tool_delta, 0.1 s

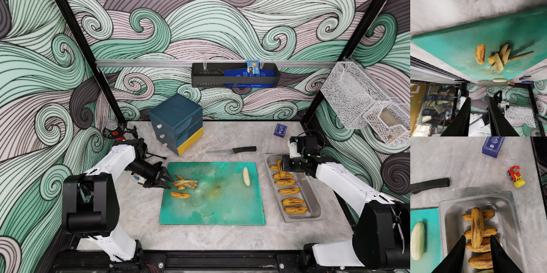R 373 692 427, 5 85 53, 100 0 -9, 42. L -148 680 324, 67 73 -13, 18 1 98, 28. Camera 799, 0 76 65, 100 0 0

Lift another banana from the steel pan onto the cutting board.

R486499542500498500501 L500500500500500500501
